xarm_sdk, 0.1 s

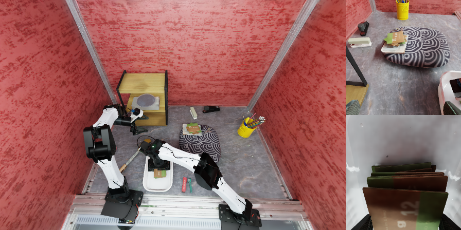R 159 136 50, -7 1 -100, 21 -98 -3, 66. L 362 249 205, 22 -91 -36, -97 -23 -1, 87. Camera -118 13 883, 64 10 -76, 14 -99 -1
right.set_servo_cartesian([158.5, 136.1, 50.3, -178.5, 4.0, 12.2])
right.set_gripper_position(645)
left.set_servo_cartesian([362.2, 248.8, 205.1, -178.6, -68.9, -78.0])
left.set_gripper_position(844)

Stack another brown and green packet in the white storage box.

right.set_servo_cartesian([169.2, 135.5, 51.4, -179.6, 1.2, 12.2])
right.set_gripper_position(547)
left.set_servo_cartesian([362.3, 248.8, 205.3, -178.4, -69.0, -78.2])
left.set_gripper_position(848)
